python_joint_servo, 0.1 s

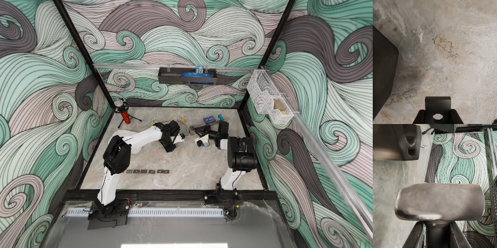R joints -9 97 37 35 -63 -107, 381 -212 154, 55 81 -19, 17 12 98, 20. L joints -47 125 102 -59 3 19, 305 -33 69, 5 -15 -99, -92 -40 1, 22. Camera -146 -61 882, 62 -10 -77, -12 -99 3
right.servo_j([-0.164, 1.689, 0.649, 0.614, -1.094, -1.873])
right.gripper.move(0.020)
left.servo_j([-0.823, 2.187, 1.778, -1.022, 0.061, 0.337])
left.gripper.move(0.022)

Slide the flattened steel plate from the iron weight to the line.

right.gripper.move(0.000)
left.servo_j([-0.879, 2.038, 1.607, -0.927, 0.114, 0.474])
left.gripper.move(0.011)
